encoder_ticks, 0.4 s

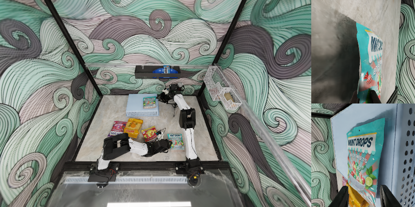R joints 9 142 130 -40 -46 35, 565 -88 144, 29 78 -56, 0 -58 -81, 38. L joints -75 118 57 28 -14 -85, 173 -180 44, 44 -72 -54, 8 -56 82, 10. Camera -118 -49 894, 64 -1 -77, -1 -100 1
2150,3667,3523,1589,1519,2447,38,1196,3394,2698,2363,1893,1076,10

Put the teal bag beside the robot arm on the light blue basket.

2150,3667,3523,1589,1519,2447,38,1197,3364,2696,2394,1888,1082,0
